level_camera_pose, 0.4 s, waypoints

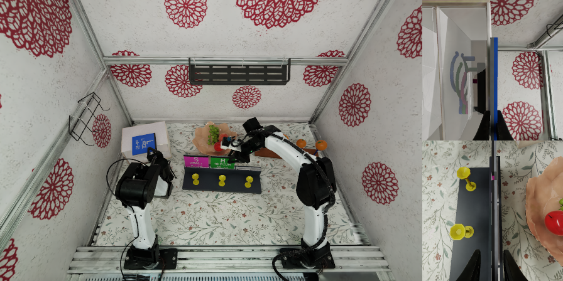R 93 752 500, -64 77 -1, 6 5 100, 25. L -293 759 552, -57 0 82, 0 -100 0, 6. Camera 894, 0 78 63, 100 0 0
R523688375436577499506505600025 L427690388443500582500400500006

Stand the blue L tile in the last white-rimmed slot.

R525679375433574503505500600026 L427690388443500582500400500000
